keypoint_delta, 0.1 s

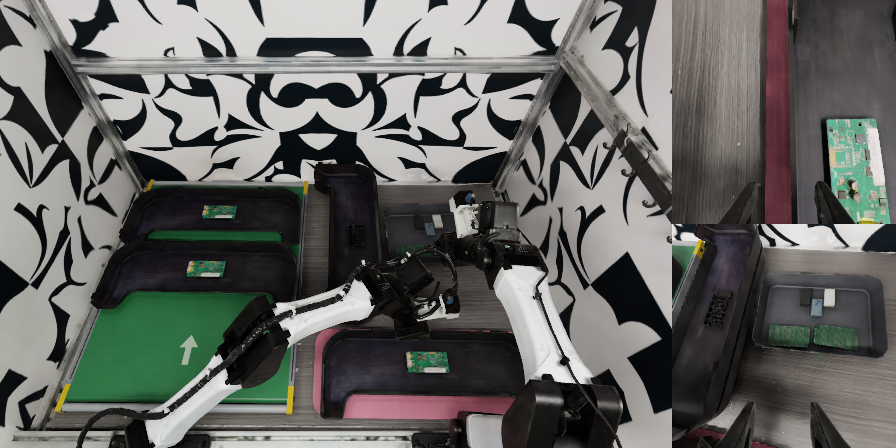R 252 695 479, -18 74 65, 98 9 16, 37. L 210 859 353, 56 82 -5, -1 -5 -100, 37. Camera 911, 1 79 61, 100 -1 0

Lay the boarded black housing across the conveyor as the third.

R500500500504500501496499500 L501509497498502505497501496
